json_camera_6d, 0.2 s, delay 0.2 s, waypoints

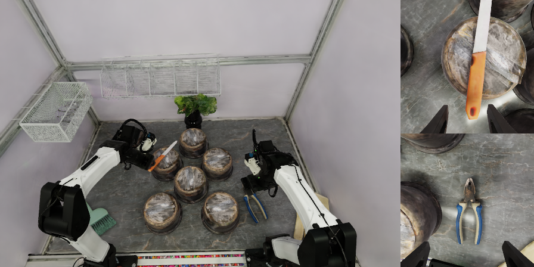R 221 214 816, -8 52 85, 95 -23 23, 87. L -232 126 915, 26 31 91, 87 33 -36, 47. Camera 893, -2 -65 -76
{"right": {"position": [0.221, 0.214, 0.816], "rotation": [-0.316, -0.824, 0.470, 0.945, -0.232, 0.229], "gripper": 0.087}, "left": {"position": [-0.232, 0.126, 0.915], "rotation": [0.414, -0.890, 0.189, 0.873, 0.329, -0.360], "gripper": 0.047}}

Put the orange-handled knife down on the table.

{"right": {"position": [0.221, 0.208, 0.809], "rotation": [-0.312, -0.835, 0.454, 0.948, -0.240, 0.210], "gripper": 0.087}, "left": {"position": [-0.216, 0.099, 0.912], "rotation": [0.445, -0.893, 0.071, 0.842, 0.390, -0.372], "gripper": 0.048}}
